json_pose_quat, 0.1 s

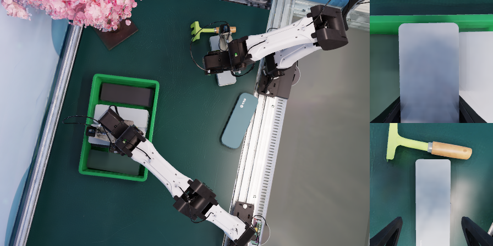R 191 -302 75, 16 -39 -91, -92 -39 1, 85. L 502 71 87, 40 5 -91, 10 -100 -1, 68. Camera 250 88 1191, 3 -10 -99, -98 -22 0
{"right": {"position": [0.191, -0.302, 0.075], "rotation": [0.121, 0.814, -0.540, 0.177], "gripper": 0.085}, "left": {"position": [0.502, 0.071, 0.087], "rotation": [0.013, -0.977, -0.048, -0.208], "gripper": 0.068}}

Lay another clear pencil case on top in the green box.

{"right": {"gripper": 0.086}, "left": {"position": [0.503, 0.073, 0.064], "rotation": [0.010, -0.975, -0.049, -0.215], "gripper": 0.057}}
